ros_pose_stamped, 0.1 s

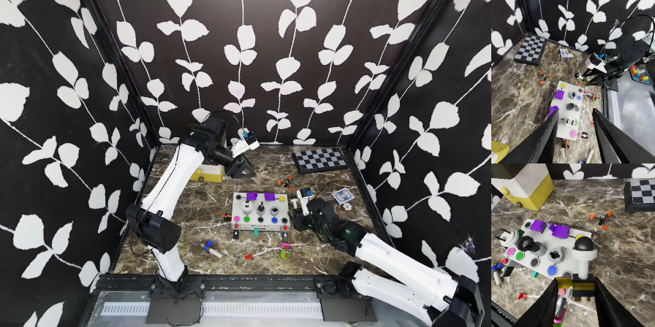R 233 -137 156, 65 35 -67, 31 -93 -17, 48. L 308 44 333, 0 -80 -60, -95 -19 25, 50. Camera -118 68 886, 63 -1 -77, 0 -100 1
right_pose: {position: {x: 0.2328, y: -0.1370, z: 0.1556}, orientation: {x: -0.908, y: -0.114, z: -0.378, w: 0.143}}
right_gripper: {position: 0.0482}
left_pose: {position: {x: 0.3081, y: 0.0445, z: 0.3326}, orientation: {x: 0.725, y: -0.524, z: 0.261, w: 0.363}}
left_gripper: {position: 0.0502}

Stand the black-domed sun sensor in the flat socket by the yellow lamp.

right_pose: {position: {x: 0.2520, y: -0.0971, z: 0.1920}, orientation: {x: -0.841, y: -0.176, z: -0.464, w: 0.214}}
right_gripper: {position: 0.0433}
left_pose: {position: {x: 0.3136, y: 0.0388, z: 0.3363}, orientation: {x: 0.718, y: -0.522, z: 0.271, w: 0.372}}
left_gripper: {position: 0.0512}
